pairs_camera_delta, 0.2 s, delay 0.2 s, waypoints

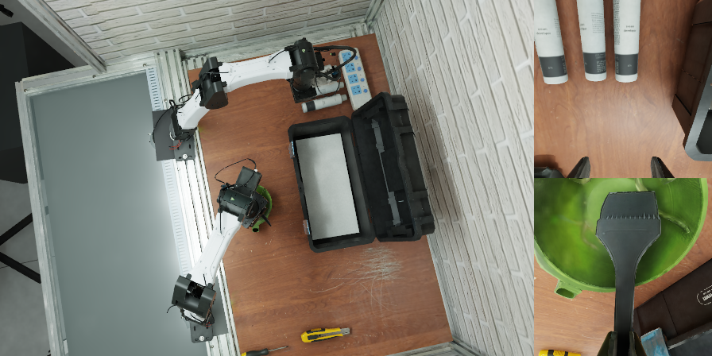R -23 108 1197, 33 22 92, 62 -78 -4, 11. L 107 -270 1208, 5 12 99, 25 96 -13, 46. Camera 1332, -1 -13 -99

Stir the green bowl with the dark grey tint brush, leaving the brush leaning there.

R: position x=-4 y=+24 z=-1 rotation rx=+0.1 ry=-0.1 rz=+0.8 grip=-11 | L: position x=-1 y=+0 z=+1 rotation rx=-0.1 ry=+0.0 rz=+0.0 grip=+1
